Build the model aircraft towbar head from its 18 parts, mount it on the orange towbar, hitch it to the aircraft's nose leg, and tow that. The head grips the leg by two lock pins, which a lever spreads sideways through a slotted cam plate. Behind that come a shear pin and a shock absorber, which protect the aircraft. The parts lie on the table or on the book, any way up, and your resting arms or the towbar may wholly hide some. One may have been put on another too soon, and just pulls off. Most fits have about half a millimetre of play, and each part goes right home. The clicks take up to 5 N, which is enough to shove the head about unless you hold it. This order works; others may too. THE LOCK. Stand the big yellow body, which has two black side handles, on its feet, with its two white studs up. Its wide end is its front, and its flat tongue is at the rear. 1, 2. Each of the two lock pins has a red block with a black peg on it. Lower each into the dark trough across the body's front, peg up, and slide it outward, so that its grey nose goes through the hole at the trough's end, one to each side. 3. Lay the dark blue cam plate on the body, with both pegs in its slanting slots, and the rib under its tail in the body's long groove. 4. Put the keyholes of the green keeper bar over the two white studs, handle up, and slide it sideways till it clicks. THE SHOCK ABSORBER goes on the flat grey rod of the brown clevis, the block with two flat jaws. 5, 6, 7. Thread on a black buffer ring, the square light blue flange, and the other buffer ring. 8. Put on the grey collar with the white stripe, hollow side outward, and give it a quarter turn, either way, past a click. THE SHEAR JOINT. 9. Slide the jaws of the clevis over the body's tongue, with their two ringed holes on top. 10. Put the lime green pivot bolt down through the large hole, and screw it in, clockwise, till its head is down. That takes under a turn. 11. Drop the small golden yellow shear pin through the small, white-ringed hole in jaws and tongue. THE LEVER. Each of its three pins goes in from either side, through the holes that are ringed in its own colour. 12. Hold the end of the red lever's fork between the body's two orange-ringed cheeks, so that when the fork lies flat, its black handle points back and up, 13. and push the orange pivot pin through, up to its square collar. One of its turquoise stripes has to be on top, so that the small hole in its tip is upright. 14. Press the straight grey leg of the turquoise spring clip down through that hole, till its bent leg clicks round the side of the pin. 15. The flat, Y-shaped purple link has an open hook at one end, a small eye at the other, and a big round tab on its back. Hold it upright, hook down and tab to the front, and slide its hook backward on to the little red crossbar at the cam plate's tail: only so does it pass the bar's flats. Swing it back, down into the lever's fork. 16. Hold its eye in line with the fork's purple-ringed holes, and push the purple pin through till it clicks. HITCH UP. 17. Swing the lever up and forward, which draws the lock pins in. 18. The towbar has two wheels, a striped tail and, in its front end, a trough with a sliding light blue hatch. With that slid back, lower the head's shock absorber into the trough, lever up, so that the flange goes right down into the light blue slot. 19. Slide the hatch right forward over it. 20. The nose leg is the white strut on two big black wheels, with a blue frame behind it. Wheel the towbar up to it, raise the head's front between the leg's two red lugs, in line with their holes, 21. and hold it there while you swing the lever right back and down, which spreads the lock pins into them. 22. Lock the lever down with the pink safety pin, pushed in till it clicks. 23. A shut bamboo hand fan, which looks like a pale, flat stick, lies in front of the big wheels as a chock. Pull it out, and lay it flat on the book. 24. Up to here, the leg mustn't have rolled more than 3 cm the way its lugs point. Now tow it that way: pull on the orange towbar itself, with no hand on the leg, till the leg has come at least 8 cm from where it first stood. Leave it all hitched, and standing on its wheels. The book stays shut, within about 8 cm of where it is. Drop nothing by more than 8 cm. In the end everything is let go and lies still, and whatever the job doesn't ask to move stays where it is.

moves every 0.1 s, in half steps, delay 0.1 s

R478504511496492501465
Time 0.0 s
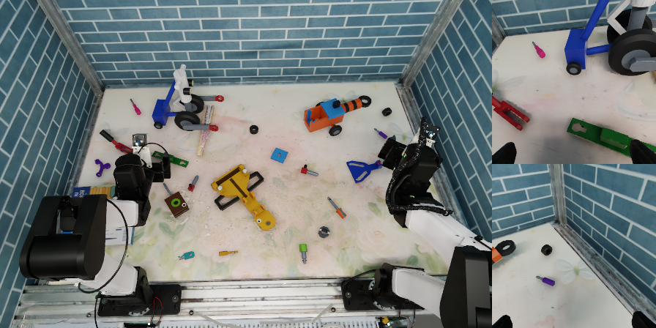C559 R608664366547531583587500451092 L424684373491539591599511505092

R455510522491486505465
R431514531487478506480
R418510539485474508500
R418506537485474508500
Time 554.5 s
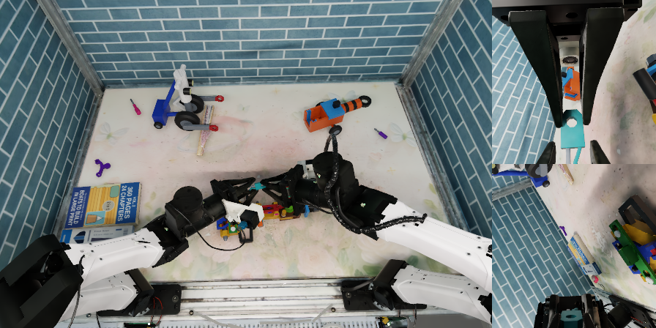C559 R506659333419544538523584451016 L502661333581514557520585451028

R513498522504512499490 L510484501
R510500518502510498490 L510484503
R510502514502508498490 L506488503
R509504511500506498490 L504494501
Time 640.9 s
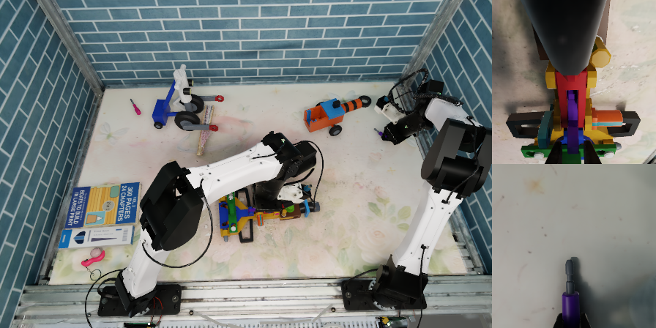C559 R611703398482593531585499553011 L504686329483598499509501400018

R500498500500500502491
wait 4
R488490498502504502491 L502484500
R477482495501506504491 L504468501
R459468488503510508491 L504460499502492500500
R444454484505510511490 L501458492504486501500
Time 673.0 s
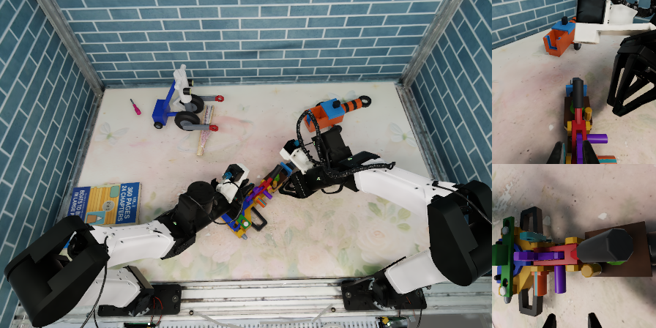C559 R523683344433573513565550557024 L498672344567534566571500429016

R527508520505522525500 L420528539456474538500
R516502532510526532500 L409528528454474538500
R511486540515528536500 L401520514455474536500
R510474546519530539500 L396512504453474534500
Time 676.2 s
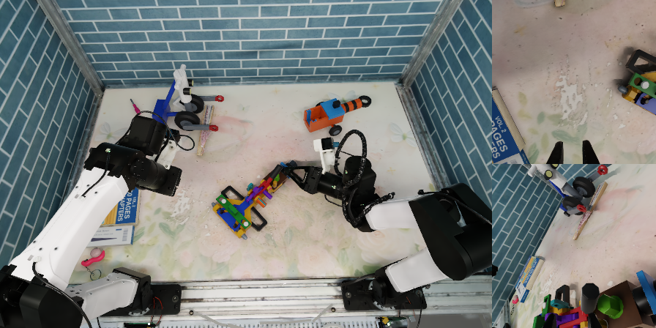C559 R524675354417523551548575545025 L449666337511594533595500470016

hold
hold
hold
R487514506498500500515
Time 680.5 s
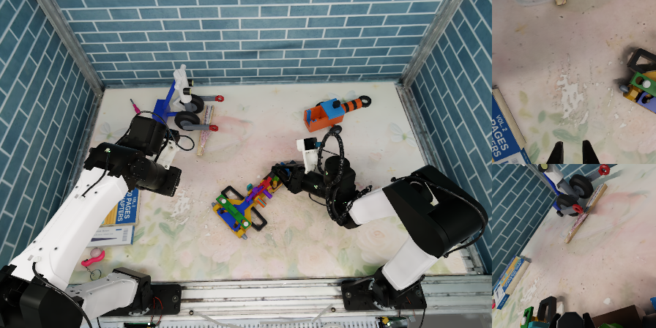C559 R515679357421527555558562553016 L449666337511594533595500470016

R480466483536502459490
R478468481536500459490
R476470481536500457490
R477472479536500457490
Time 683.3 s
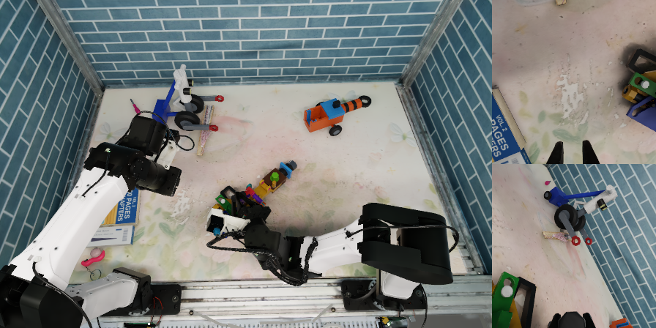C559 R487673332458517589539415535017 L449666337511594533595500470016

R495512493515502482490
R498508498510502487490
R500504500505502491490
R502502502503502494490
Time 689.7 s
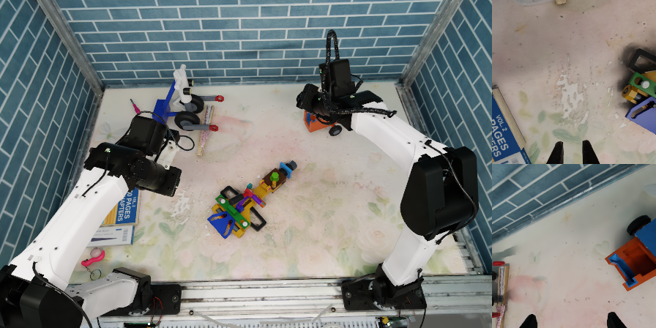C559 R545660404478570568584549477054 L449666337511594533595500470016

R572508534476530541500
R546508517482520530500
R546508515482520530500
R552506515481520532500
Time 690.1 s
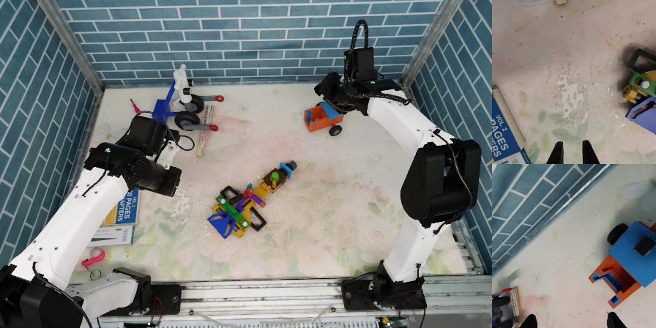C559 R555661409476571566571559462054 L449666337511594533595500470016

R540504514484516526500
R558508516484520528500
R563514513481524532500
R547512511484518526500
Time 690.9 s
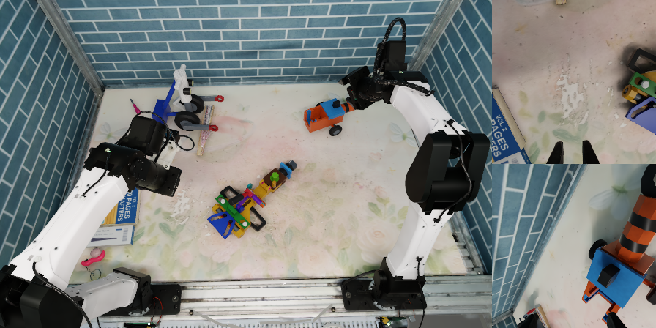C559 R573665414471572563544568442054 L449666337511594533595500470016

R537546509491514521500
R529548510495512520500
R527552508496510518500
R520542503496506512500
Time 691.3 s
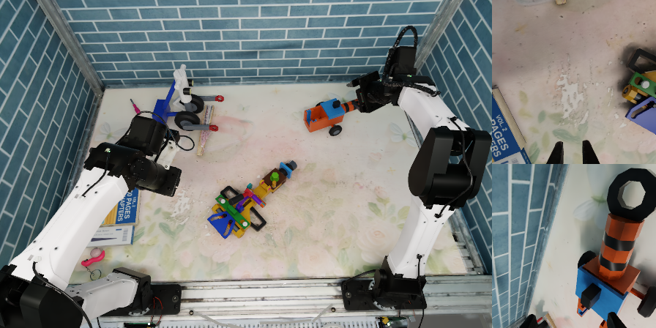C559 R579672415469572562533569436054 L449666337511594533595500470016

R512538502497504508500
R506534501
R502534498
R505538497
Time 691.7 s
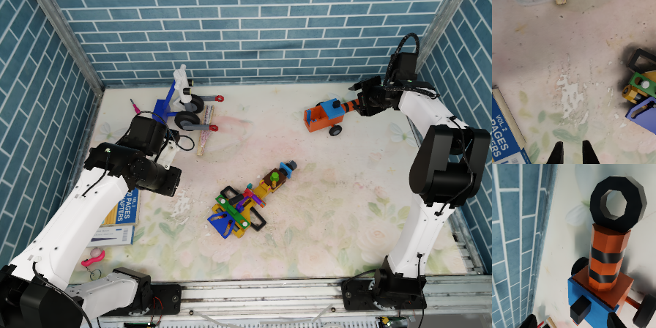C559 R580675416468571562531570435054 L449666337511594533595500470016

R505536497
R506534497
R506534497499502504500
R506532497
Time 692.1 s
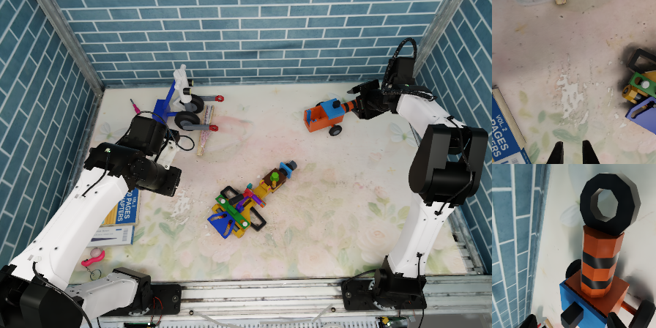C559 R580678416468571562530570435054 L449666337511594533595500470016

R506526497
R506518499
R506516499
R506516497
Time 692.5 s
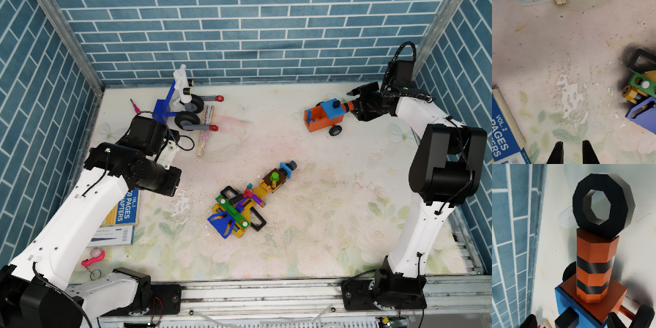C559 R580680416468571563529571436054 L449666337511594533595500470016

R505516495
R503512496
R500506498
hold
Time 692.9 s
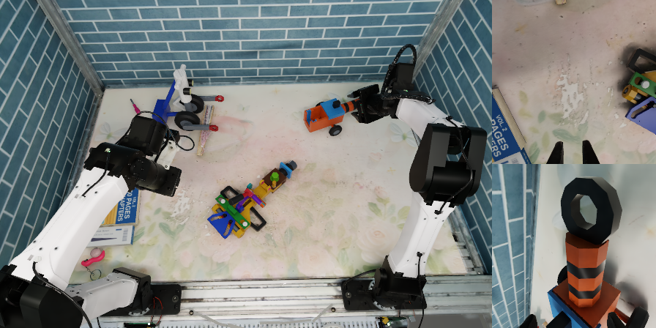C559 R581681415467571562529570435054 L449666337511594533595500470016

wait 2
R493516507
R488528514
R483538518498498500500
R483534518
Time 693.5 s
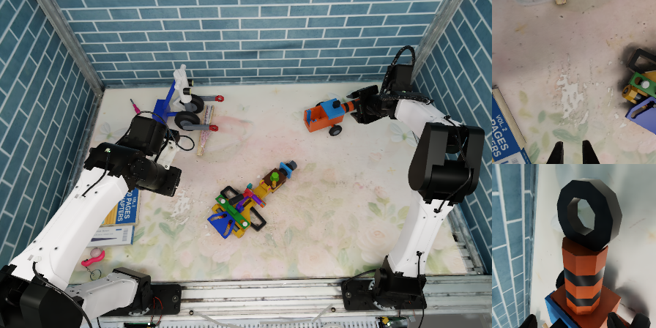C559 R581686416467572562528570434054 L449666337511594533595500470016

R485520518
R485504520506498497500
R483496522508498497500
R485492520508498497500
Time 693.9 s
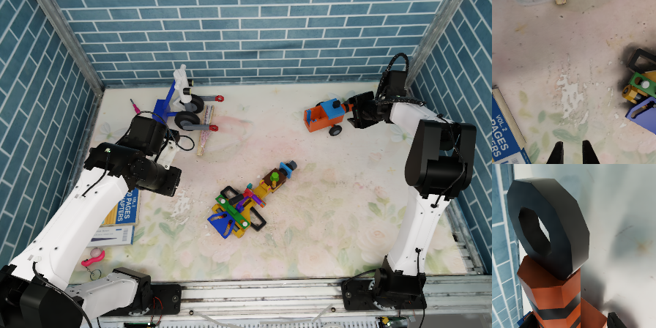C559 R580691418467572561528569433054 L449666337511594533595500470016

R487498518
R488502516
R486504516
R486502516
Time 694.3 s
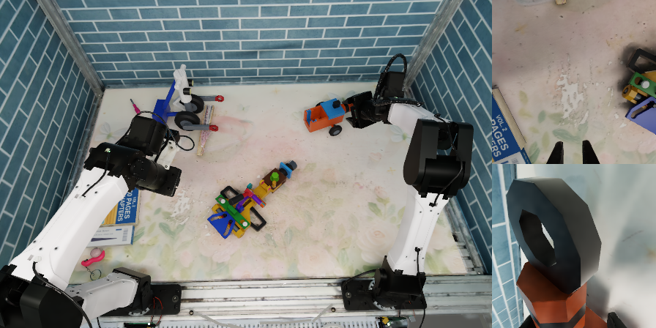C559 R580693418467572561528569434054 L449666337511594533595500470016

R488494516
R490490515
R490486513
R490486513
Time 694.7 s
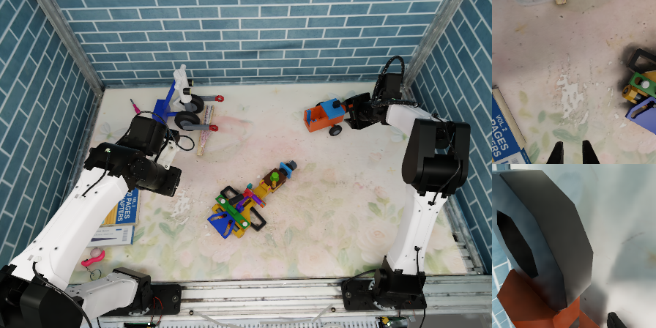C559 R579694419466572561528569434054 L449666337511594533595500470016

R490486513
R490486513
R492488511
R497492508
R502498502
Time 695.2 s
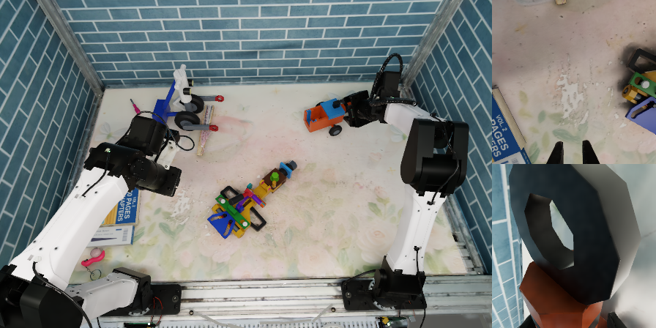C559 R577692420466571562529570435054 L449666337511594533595500470016

R504500501
hold
hold
R502500500498502500464
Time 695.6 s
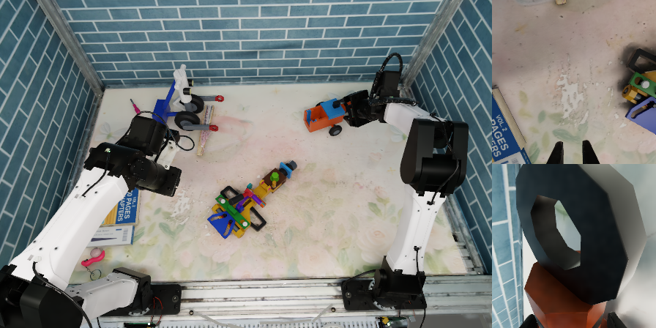C559 R578692420467571562529570435046 L449666337511594533595500470016

R502498500500500500464
R500500500498500500480
R500500500500500500488
R500500498500500500488
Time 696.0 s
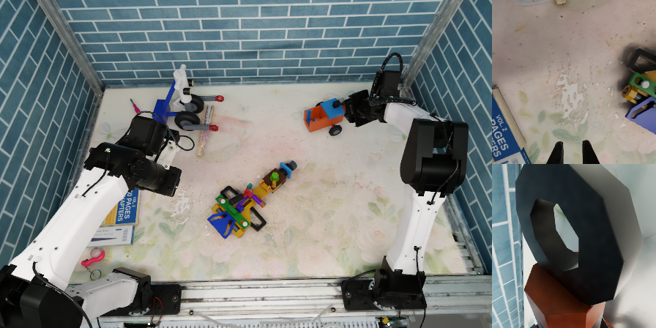C559 R578692421467571562530570435032 L449666337511594533595500470016

R500500498500500500488
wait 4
R502500498498494500490
R505498497498488498490
R501496496498484498490
R495496495498480498490
R493494491496476497490
R491494489496472497490
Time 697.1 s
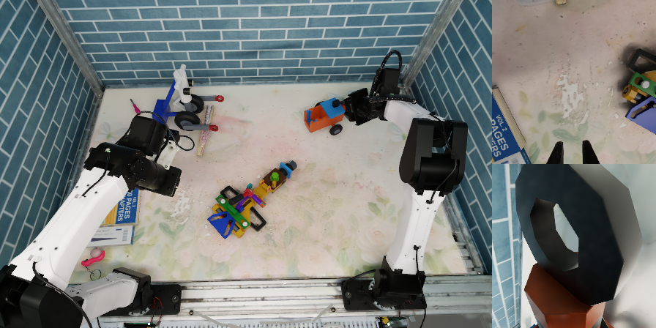C559 R577691421465572560534569436032 L449666337511594533595500470016

R490494484496470499490
R488492482496470501490
R487488480498466502490
R485484478497464504490
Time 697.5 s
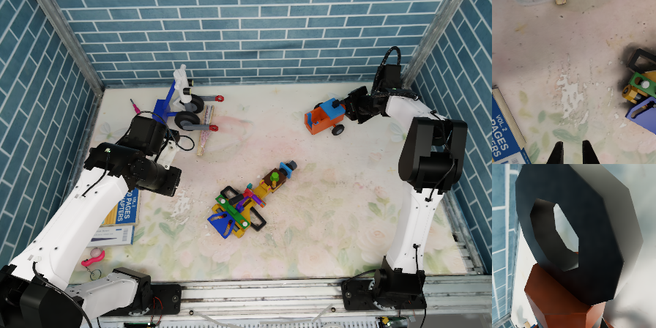C559 R577691421461574555542568440032 L449666337511594533595500470016

R481478475499458506490
R480472473501454508490
R479478475503458508490
R479484477503464510490
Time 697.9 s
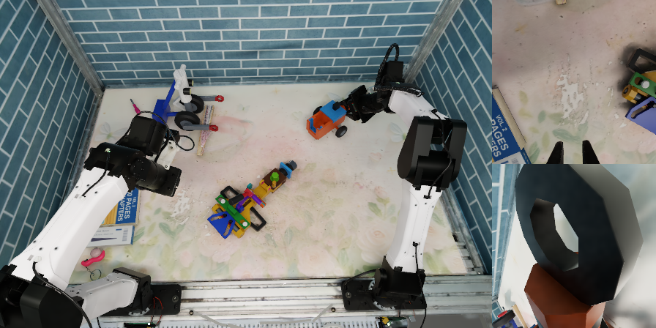C559 R576691419453575547553566447032 L449666337511594533595500470016

R479488479502470512490
R482488483502478512490
R486488486502484512490
R488486488501490510490
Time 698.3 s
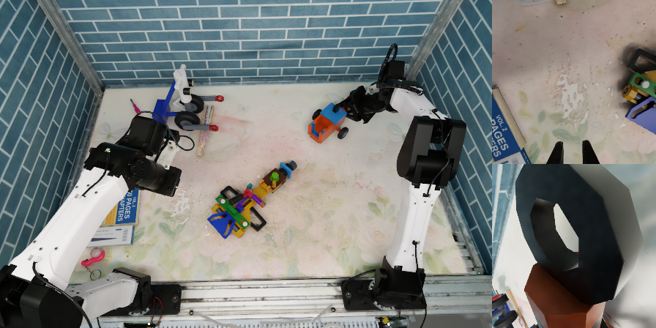C559 R574691418448574543556567452032 L449666337511594533595500470016

R490486488501492510490
R490486488501492510490
R490486488501492510490
R489488490501494510490
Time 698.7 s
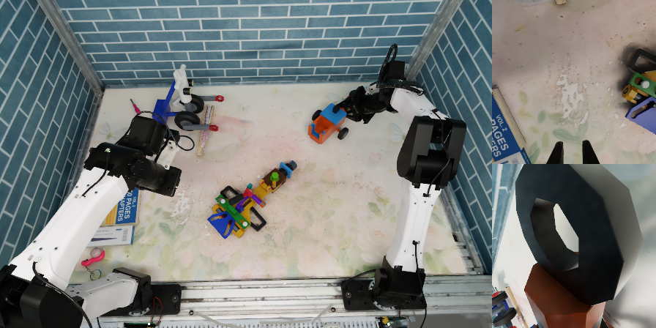C559 R574691417447574542557567453032 L449666337511594533595500470016

R491486495501496510490
R492486499501498508490
R492486501501498508490
R494488503503500506490
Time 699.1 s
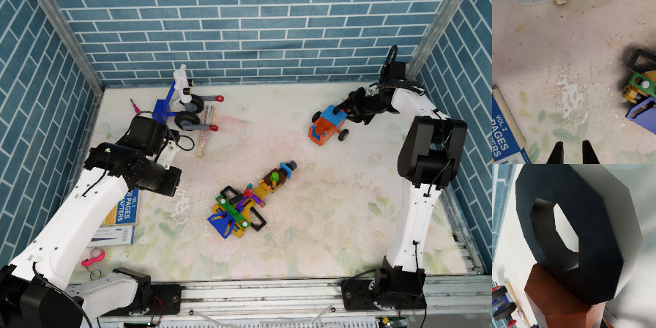C559 R573690416445573540556568454032 L449666337511594533595500470016

R497488504
R499490506
R501492506
R501494506
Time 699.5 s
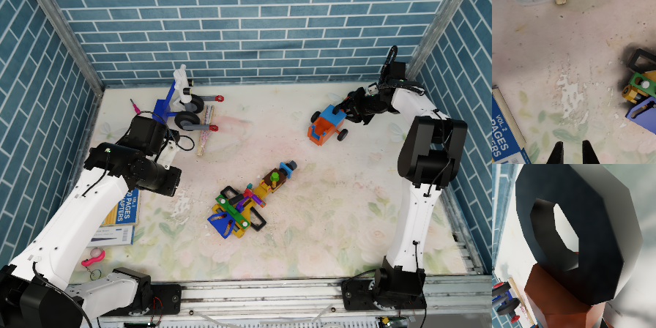C559 R573690416443572540555570454032 L449666337511594533595500470016

R501494504
R502494502
R500500502
R496506501
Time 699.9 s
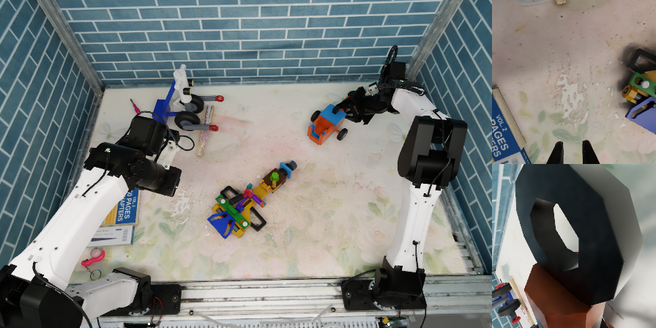C559 R573690417443571541555570454032 L449666337511594533595500470016

R494510501
R494508499
R494506501
R494506503
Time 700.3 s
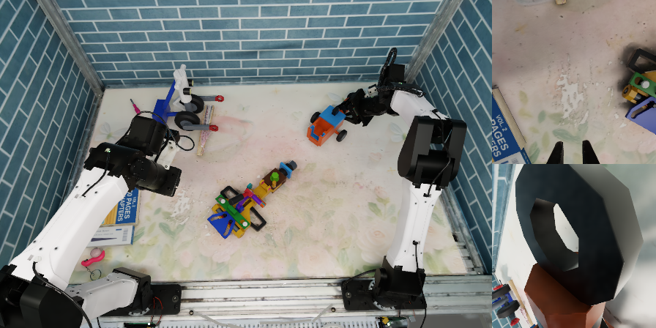C559 R573692416443571541554570454032 L449666337511594533595500470016

R494504503
R494504501
R494504499
R494504499
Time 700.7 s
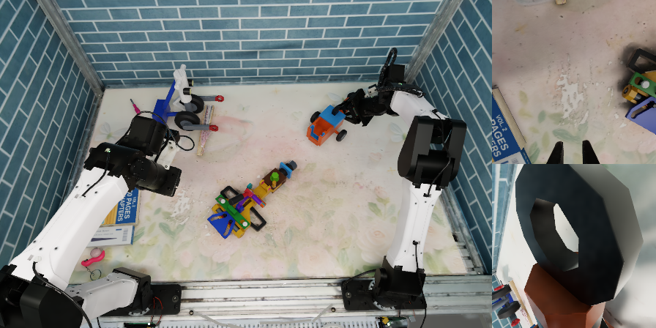C559 R573692417443571542554571454032 L449666337511594533595500470016

R496504499
hold
hold
R502504500
R502504500
R502504500
hold
hold
R502504500
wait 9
R502502500500498498539
R502502500500498498539
R500504498498498500526
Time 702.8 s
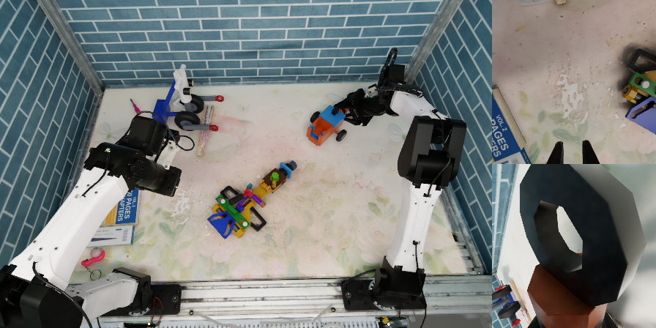C559 R573692417443570543554571455069 L449666337511594533595500470016

R501506494
R501506494
R501506494
R501504494
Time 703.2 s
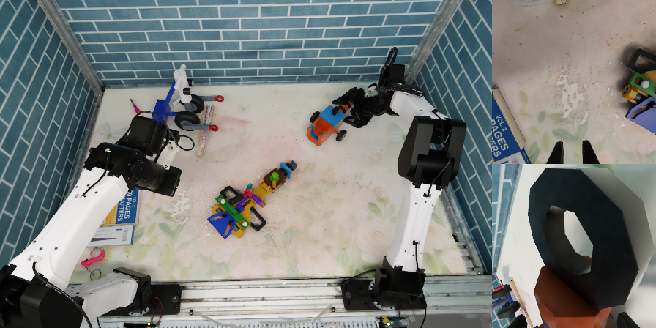C559 R573691417443570543555571456069 L449666337511594533595500470016

R501504496
R516488486496502501500
R532474476
R532440476
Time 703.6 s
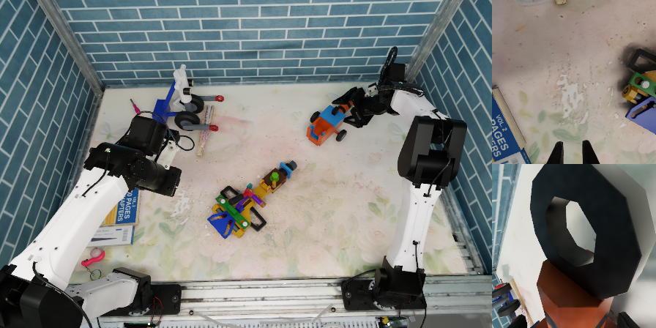C559 R574691415442571540555570454069 L449666337511594533595500470016

R535402481
R497372481498502498500
R455360474495500495500
R427394455485502492500
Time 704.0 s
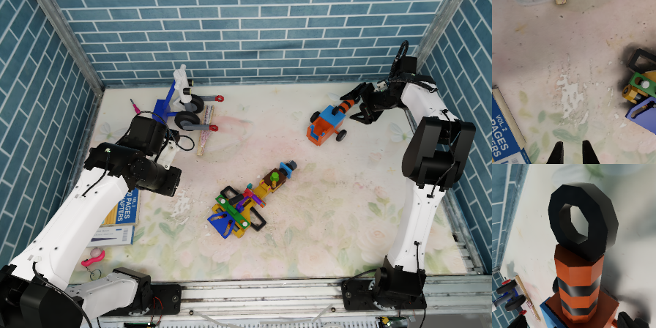C559 R575677414443572540555570453069 L449666337511594533595500470016

R411438445475504490500
R425474447471506490500
R439494449470510486500
R448496450472514482500
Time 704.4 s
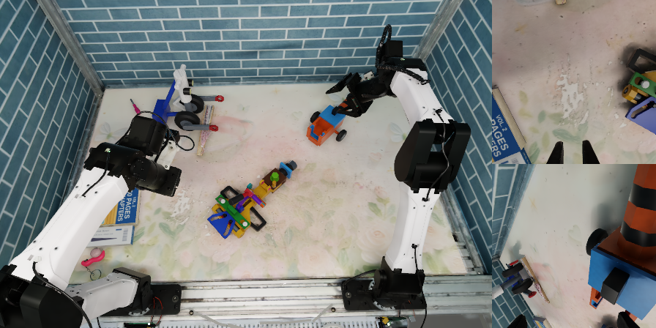C559 R559673407444578529558561447069 L449666337511594533595500470016

R445494448474514480500
R463486460484512484500
R460484452484512484500
R461490446482514481500
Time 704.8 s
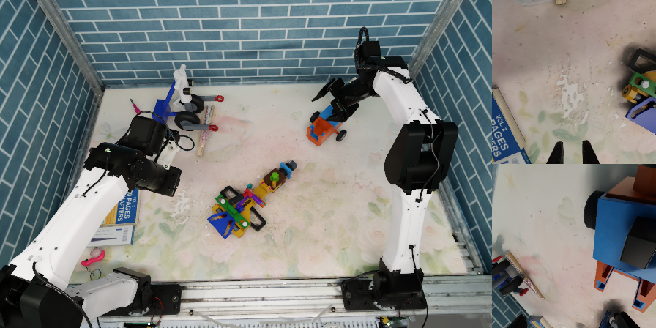C559 R550673402449583523561554442069 L449666337511594533595500470016

R453496435479514477500
R465496449483512479500
R464496442485512478500
R468496437485514476500
